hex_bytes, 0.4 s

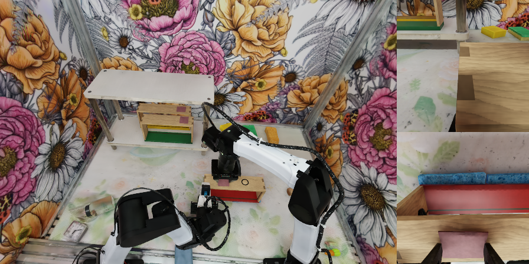R 121 660 385, 4 100 -1, 100 -4 -4, 43. L 50 737 378, 4 20 98, 100 1 -4, 7. Camera 790, 3 72 69, 100 -4 0

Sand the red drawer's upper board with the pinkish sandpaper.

8089BB81C8AA8257F4A8480D80E8017ED8037EEFFF
